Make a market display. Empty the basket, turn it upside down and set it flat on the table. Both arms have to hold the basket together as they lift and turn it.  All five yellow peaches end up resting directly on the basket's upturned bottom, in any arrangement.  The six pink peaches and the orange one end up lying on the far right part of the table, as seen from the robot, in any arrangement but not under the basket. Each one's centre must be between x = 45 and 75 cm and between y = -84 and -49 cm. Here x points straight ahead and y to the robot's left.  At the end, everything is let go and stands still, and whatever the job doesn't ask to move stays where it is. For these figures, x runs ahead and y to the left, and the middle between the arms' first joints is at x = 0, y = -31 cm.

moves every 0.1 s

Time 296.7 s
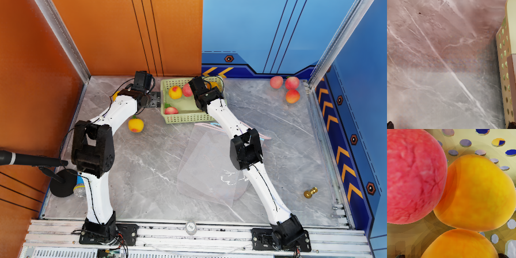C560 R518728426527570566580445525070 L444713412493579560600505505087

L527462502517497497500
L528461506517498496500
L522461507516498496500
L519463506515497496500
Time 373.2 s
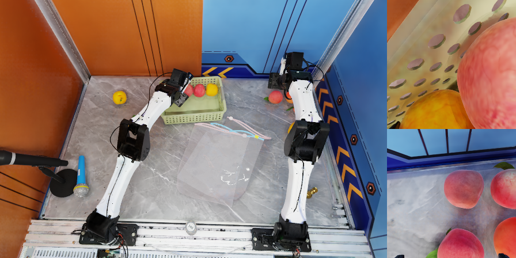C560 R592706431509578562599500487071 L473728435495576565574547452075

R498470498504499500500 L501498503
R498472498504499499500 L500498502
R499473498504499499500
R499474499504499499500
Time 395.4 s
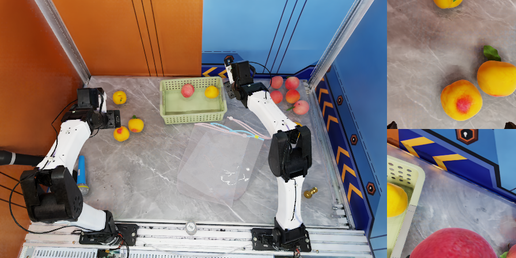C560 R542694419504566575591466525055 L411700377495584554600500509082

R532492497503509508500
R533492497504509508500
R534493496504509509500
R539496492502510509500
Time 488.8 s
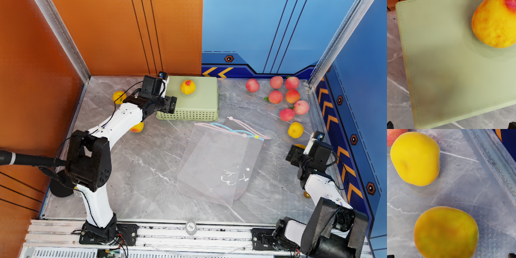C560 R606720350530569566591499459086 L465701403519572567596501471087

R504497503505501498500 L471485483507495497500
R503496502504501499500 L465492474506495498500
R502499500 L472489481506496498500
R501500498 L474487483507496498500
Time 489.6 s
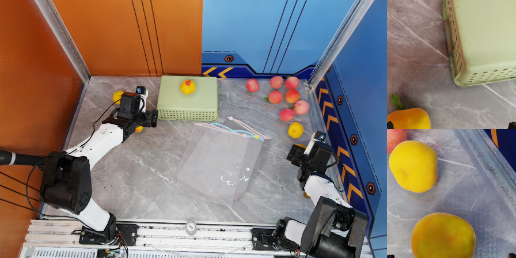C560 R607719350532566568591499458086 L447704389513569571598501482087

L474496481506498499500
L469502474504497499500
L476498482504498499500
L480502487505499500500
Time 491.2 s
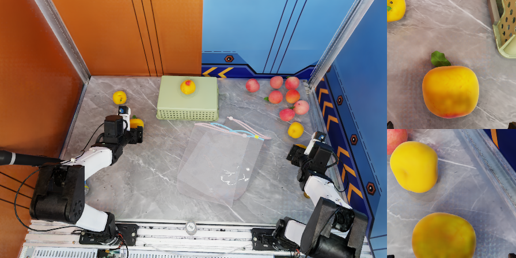C560 R607719350532566568591500458086 L430718379505565576600500493087

L497506498
L499503498
L499501499
L499502499
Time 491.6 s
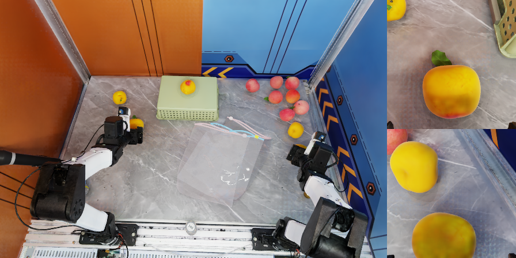C560 R607719350532566568591500458086 L429718379505564577600500493087

L498503498
L498503497
L498503497
L499501498
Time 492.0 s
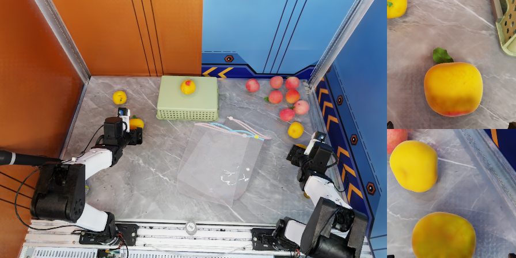C560 R607719350532566568591500458086 L429719379505564576600500493087

hold
hold
hold
R498495499500501500500 L501507508499501500500
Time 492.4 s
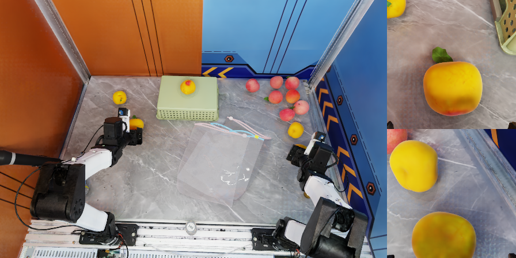C560 R607719350532566568591500458086 L429720379506565576600500492087

R496491498500503500500 L502514516
R493491496498509501500 L502519522
R490494495496514502500 L502514527
R494497496495514501500 L502500524504500500500
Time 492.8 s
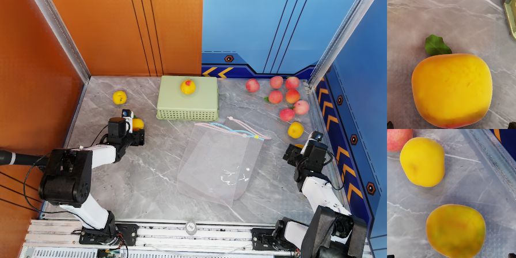C560 R602718349533568565589501454086 L430729382506569572600500492087

R497499494496516501500 L502495523505500500500
R499500492496517500500 L502495520504500500500
R497500493496516500500 L502499519503500500500
R500498495498514500500 L501500515
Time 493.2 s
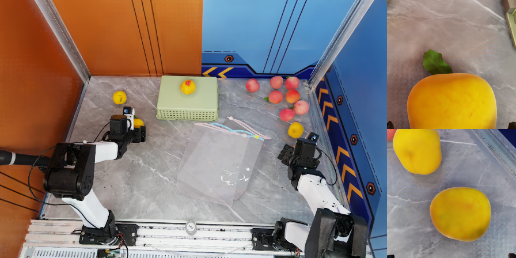C560 R599719347538572558583500445086 L430730386506567574600500492087

R504496498499510499500 L501499514
R506497499500507498500 L501498514
R506496501500505498500 L501498516
R505495503500503498500 L501500515
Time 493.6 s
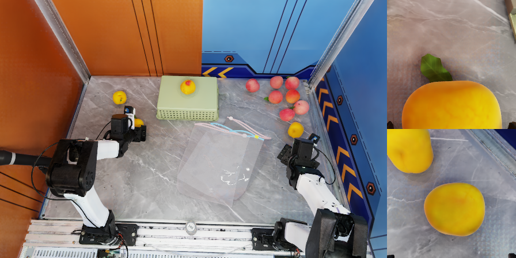C560 R599719346541573555580501440086 L430731388506567574600500491087

R504495503500503498500 L501500515
R504495504500502498500 L501498512
R503496503 L501496510
R502499501 L501494509
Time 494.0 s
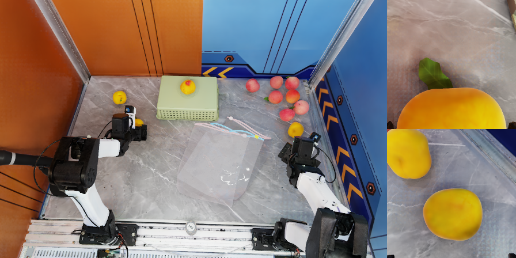C560 R600718347543572555579500439086 L430732389506567574600500491087

L501494508
L501495508
L501496506
L501499503
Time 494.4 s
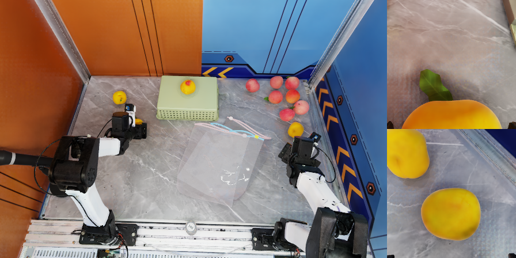C560 R600718346543572554579499438086 L430731391506566575600500491087

hold
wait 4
R504508507 L500500500500500500495
R509517513499500501500 L500500500500500500495
R512522518499500501500 L500500500500500500492
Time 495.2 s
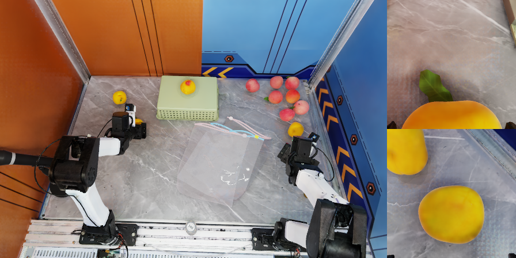C560 R601723348543575551578497438086 L430731391506566575600500491081

R513518520501500501500 L500500500500500500492
R510506518504499501500 L500500500500500500492
R508502518505499500500 L500500500500500500492
R508502516505498500500 L500500500500500500492
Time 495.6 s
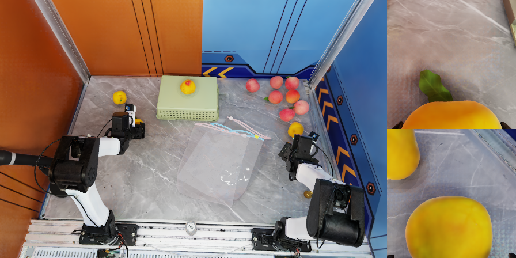C560 R604728351543575550578497437086 L430731392506566575600500491069

R507505514504498500500 L500500500500500500492
R506503510503499500500 L500500500500500500492
R505501510503499500500 L500500500500500500492
R505501510503499500500 L500500500500500500492
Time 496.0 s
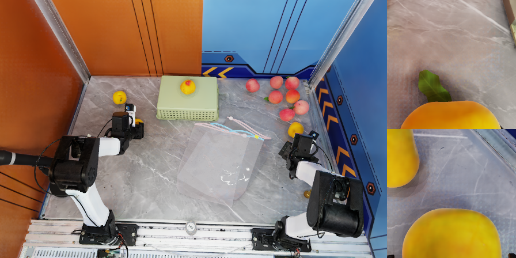C560 R606730354543575550578498437086 L430731392506566575600500491059

R506503509503499500500 L500500500500500500492
R506505508 L500500500500500500492
R506505508 L500500500500500500495
R504502507 L500500500500500500495
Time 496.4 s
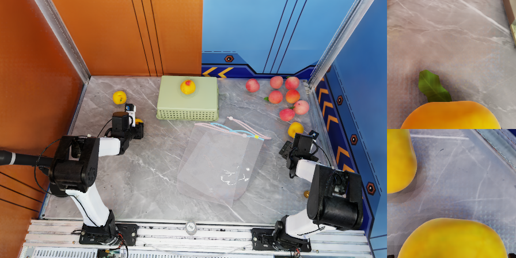C560 R607732355543575550578498437086 L430731392506566575600500491058

R504499506 L500500500500500500506
R503498505
R502498504
R502499502
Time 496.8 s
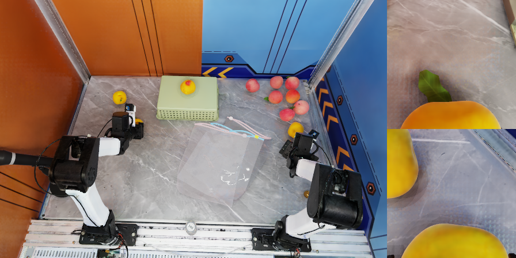C560 R607732356543574551578498438086 L430731392506566575600500491058

R502500502
R502500501
hold
hold
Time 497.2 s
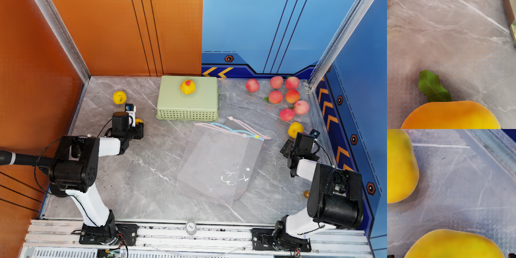C560 R608731357542574553578499438086 L430731392506566575600500491058

R499501499
R499502498
R499502498
R500502498
R500502498
R500502498
R500502498
R499502498
R500502498
R500502498
hold
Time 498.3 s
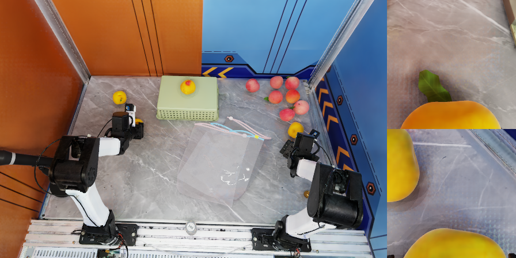C560 R608731356542574553579499438086 L430731392506566575600500491058

hold
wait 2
R500499500500500500495 L500490500
R500499500500500500495 L500481500
R500499500500500500492 L500466500
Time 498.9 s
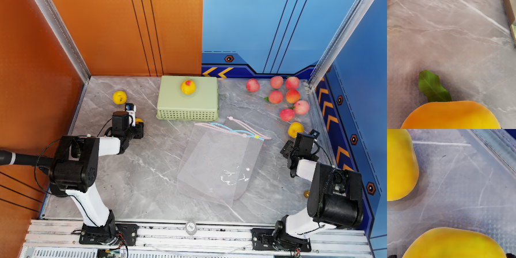C560 R608732356542574553579499438081 L430730392506567574600500491058

R500499500500500500492 L500453499501501500500
R500500500500500500492 L500456499
R500499500500500500492 L502457500501503500500
R500499500500500500492 L506463500498504500500
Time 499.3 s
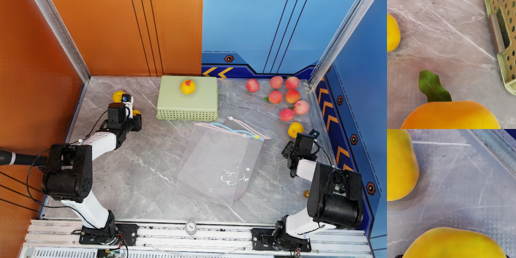C560 R608732356542574553579499438070 L431717394507564577600500491058

R500500500500500500492 L508460501498505500500
R500500500500500500492 L507465499499504500500
R500500500500500500492 L511468505499504500500
R500500500500500500492 L516472510498504500500
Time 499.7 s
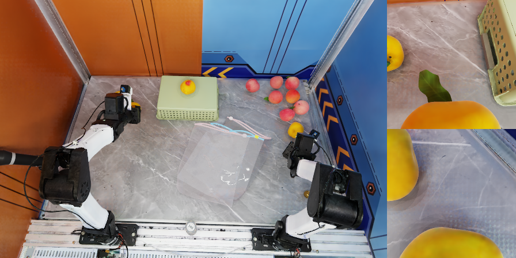C560 R608732356542574553579499438060 L432706398509563577599500489058

R500500500500500500492 L522470518498504500500
R500500500500500500492 L519481513498504500500
R500500500500500500492 L518492513495503500500
R500500500500500500495 L518497514494502501500
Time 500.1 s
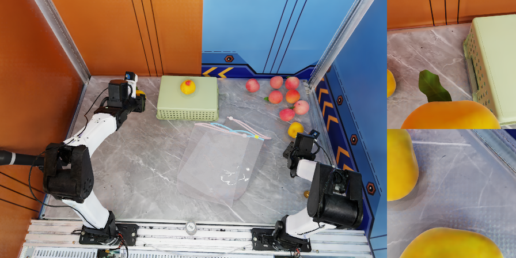C560 R608732356542574553579499438057 L439697405512561578599500484058

R500500500500500500495 L522491523495503501500
R500500500500500500506 L519491516497502500500
L519493517497502500500
L519496519496501500500
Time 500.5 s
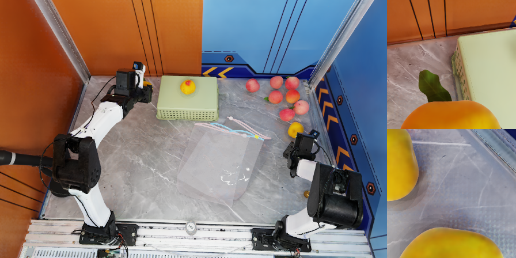C560 R608732356542574553579499438058 L447692413516561578598500480058

L522496525496501500500
L525498527497501500500
L525501526496501500500
L522503524496501500500
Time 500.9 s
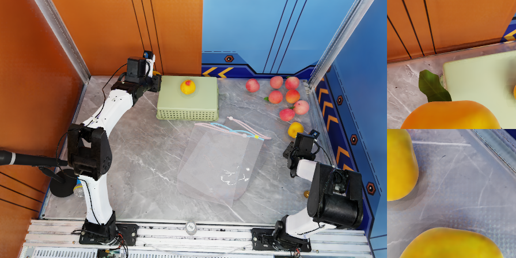C560 R608732356542574553579499438058 L456689425519560578597500477058

L522507524496501500500
L523509524496501501500
L522509524496501501500
L522517522496502501500
